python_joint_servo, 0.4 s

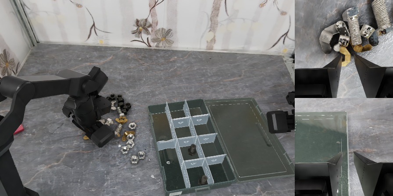R joints -24 93 55 -31 -24 -31, 345 -380 65, 47 24 -85, 23 -96 -14, 22. L joints -18 103 62 -49 0 21, 288 214 16, 0 1 -100, -63 -78 0, 25. Camera -120 2 701, 64 5 -76, 8 -100 0
right.servo_j([-0.417, 1.622, 0.967, -0.541, -0.416, -0.534])
right.gripper.move(0.022)
left.servo_j([-0.311, 1.794, 1.083, -0.861, -0.007, 0.370])
left.gripper.move(0.025)

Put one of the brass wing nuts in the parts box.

right.gripper.move(0.023)
left.servo_j([-0.310, 1.794, 1.077, -0.856, -0.007, 0.370])
left.gripper.move(0.005)
